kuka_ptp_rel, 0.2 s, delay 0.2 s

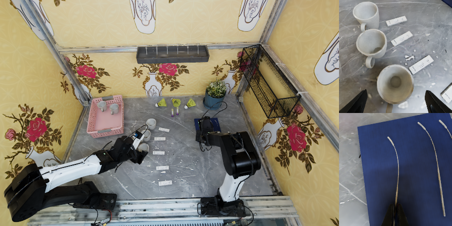R joints 13 102 45 -1 10 17, 385 -248 18, 57 -6 -82, -12 -99 -1, 6. L joints -41 67 27 -6 -8 -8, 246 113 88, 60 -36 -71, -51 -86 0, 83. Camera -141 -87 878, 63 5 -77, 5 -100 -3

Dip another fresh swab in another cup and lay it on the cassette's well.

R: PTP_REL {A1 0.02, A2 -0.39, A3 0.11, A4 -0.49, A5 -0.08, A6 -0.02}
R: GRIP(0.0)
L: PTP_REL {A1 -0.16, A2 2.91, A3 0.19, A4 1.41, A5 -0.22, A6 0.02}
L: GRIP(78.2)
